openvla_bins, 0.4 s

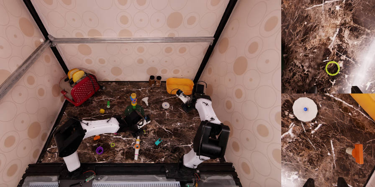R 306 87 898, -7 21 97, 79 -58 18, 28. L -1 246 865, 44 37 82, 47 68 -56, 40. Camera 878, 1 -64 -77

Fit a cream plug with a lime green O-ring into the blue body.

157 123 142 101 126 131 80 127 129 128 128 128 128 110
